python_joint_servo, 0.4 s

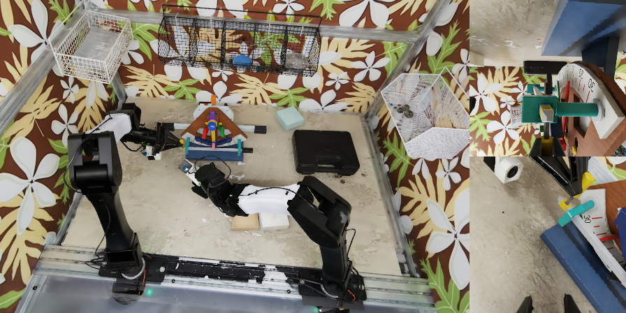R joints 62 113 68 15 25 -18, 304 139 105, 72 50 -48, 69 -56 46, 26. L joints 10 113 82 -54 64 -94, 397 224 132, 18 -88 -44, 98 20 1, 11. Camera -158 2 876, 57 2 -82, 8 -100 3
right.servo_j([1.088, 1.976, 1.178, 0.265, 0.431, -0.318])
right.gripper.move(0.026)
left.servo_j([0.176, 1.981, 1.438, -0.940, 1.123, -1.648])
left.gripper.move(0.011)

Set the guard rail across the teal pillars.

left.servo_j([0.176, 1.990, 1.424, -0.920, 1.123, -1.647])
left.gripper.move(0.000)
